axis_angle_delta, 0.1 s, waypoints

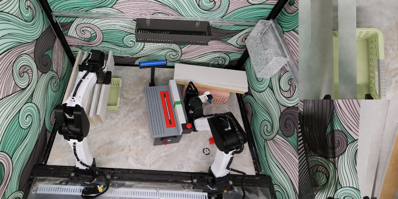R 478 -197 176, 100 -6 -1, -1 -1 -100, 29. L 475 282 190, 45 1 -89, 1 -100 0, 33. Camera -122 28 1000, 51 0 -86, 4 -100 2

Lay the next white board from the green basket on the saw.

right position: 0.0 0.0 0.2; rotation: 0.38 -0.84 -0.38 0.5; gripper: 3.0
left position: 0.0 0.0 0.0; rotation: 0.67 -0.01 -0.74 0.5; gripper: 3.2
